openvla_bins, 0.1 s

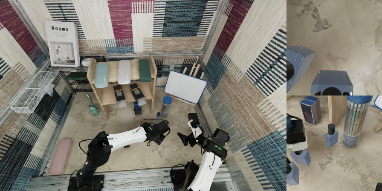R 250 206 727, -52 -31 79, 82 -45 37, 92. L 103 279 828, 29 36 89, 72 53 -45, 23. Camera 900, 0 -64 -77

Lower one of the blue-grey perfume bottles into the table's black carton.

128 128 128 128 128 128 255 127 121 120 129 128 128 50
